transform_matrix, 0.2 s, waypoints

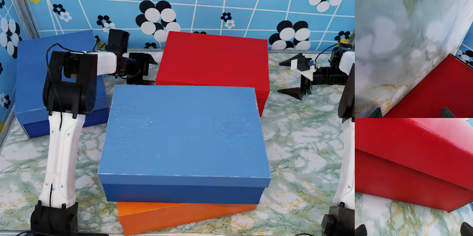R 549 -287 55, 29 89 -34, 88 -11 46, 90. L 589 142 33, 52 -59 -62, 73 -9 68, 58. Camera -262 38 791, 65 2 -76, 2 -100 0
right matrix: -0.376 0.878 0.295 0.549 0.433 -0.114 0.894 -0.287 0.819 0.464 -0.337 0.055; gripper: 0.090
left matrix: 0.453 0.726 0.517 0.589 0.806 -0.085 -0.585 0.142 -0.381 0.682 -0.624 0.033; gripper: 0.058

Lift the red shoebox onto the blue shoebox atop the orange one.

right matrix: -0.343 0.896 0.281 0.545 0.435 -0.113 0.893 -0.285 0.832 0.429 -0.351 0.044
left matrix: 0.450 0.714 0.537 0.591 0.814 -0.082 -0.575 0.143 -0.366 0.696 -0.618 0.041; gripper: 0.059
